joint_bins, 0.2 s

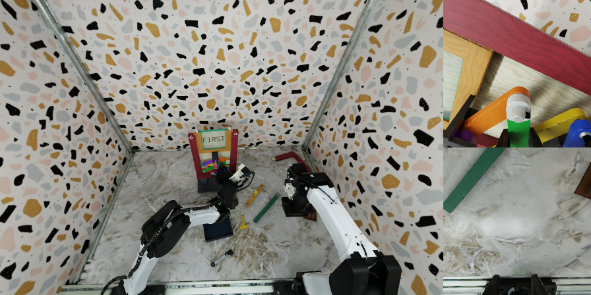R joints 2 82 72 -80 0 3, 235 -296 164, 1 0 -100, -1 -100 0, 28. L joints -51 129 80 55 -61 68, 459 -28 198, 99 17 4, 11 -43 -89, 16. Camera -43 -27 865, 68 0 -73, -2 -100 -2

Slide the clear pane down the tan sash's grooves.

128 128 128 128 128 128 78 128 128 128 128 128 128 2
